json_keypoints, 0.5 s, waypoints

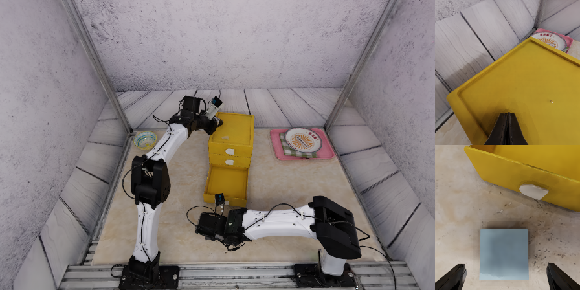R 164 51 74, 49 12 -86, 18 -98 -3, 85. L 558 47 236, 52 -71 -48, -81 -58 -1, 0. Camera -143 59 872, 66 0 -75, -1 -100 -1
{"right": {"points": [104.4, 36.2, 177.5, 154.0, 102.6, 76.0, 173.5, -0.8, 72.5]}, "left": {"points": [495.5, 131.6, 293.9, 549.4, 41.0, 235.8, 565.7, 52.6, 236.1]}}

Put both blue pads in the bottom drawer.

{"right": {"points": [106.0, 35.4, 169.8, 153.9, 101.1, 66.7, 174.5, -3.5, 64.8]}, "left": {"points": [496.9, 131.0, 285.5, 549.4, 40.9, 225.2, 565.6, 52.6, 225.2]}}
